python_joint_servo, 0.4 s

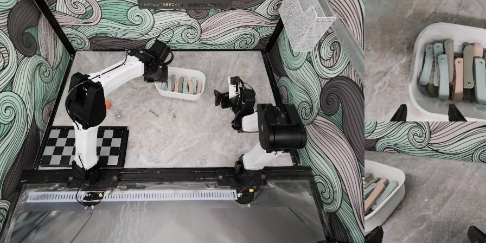R joints 0 90 20 52 -14 -4, 384 -263 105, 92 24 -31, 25 -97 -1, 93. L joints -34 120 102 -46 -12 -31, 437 44 127, 47 -7 -88, -4 -100 6, 45. Camera -174 -45 847, 47 -2 -88, -1 -100 1
right.servo_j([-0.002, 1.574, 0.342, 0.904, -0.239, -0.071])
right.gripper.move(0.093)
left.servo_j([-0.600, 2.091, 1.782, -0.809, -0.212, -0.532])
left.gripper.move(0.045)

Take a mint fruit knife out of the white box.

left.servo_j([-0.643, 2.299, 2.128, -1.084, -0.221, -0.591])
